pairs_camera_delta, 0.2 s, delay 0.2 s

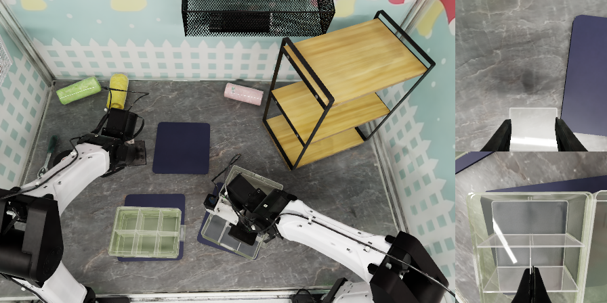R 27 198 803, -27 36 89, 41 -80 45, 1. L -278 11 886, -9 6 99, 99 -9 9, 47. Camera 863, 4 -47 -88

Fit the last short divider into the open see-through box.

R: position x=-3 y=+5 z=+13 rotation rx=+0.4 ry=-0.9 rz=+0.5 grip=-1 | L: grip=-3
